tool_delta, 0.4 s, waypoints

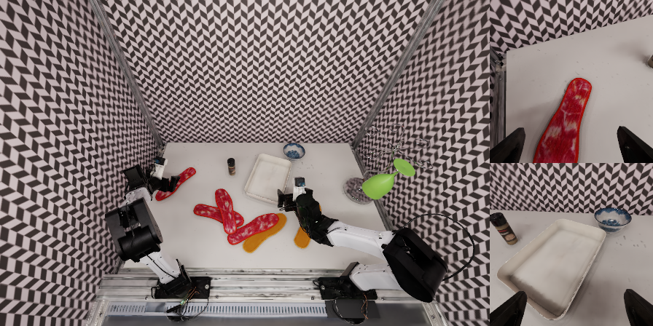R 187 749 455, -18 34 92, 98 3 18, 93. L -354 768 548, 27 53 80, 94 4 -34, 93. Camera 889, 0 78 63, 100 1 0

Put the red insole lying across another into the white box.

R473387495498463496500 L453470517464470521500
